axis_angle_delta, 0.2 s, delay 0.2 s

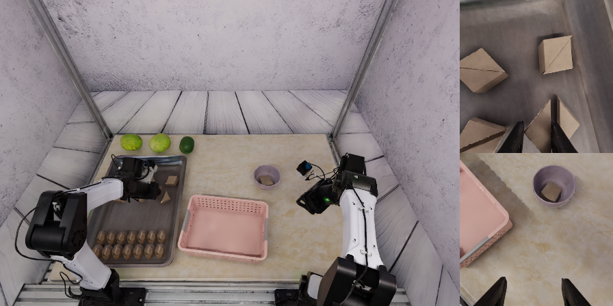R 266 -312 190, 43 37 -82, 64 -77 -1, 55. L 379 244 46, 46 -21 -87, -20 -97 13, 24. Camera -166 -79 887, 67 2 -74, 1 -100 -2

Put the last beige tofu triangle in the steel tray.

right position: 0.0 0.0 0.0; rotation: -0.09 -0.12 -0.99 0.1; gripper: 5.5
left position: -0.2 -0.2 -1.9; rotation: -0.04 0.38 -0.92 0.5; gripper: 2.2
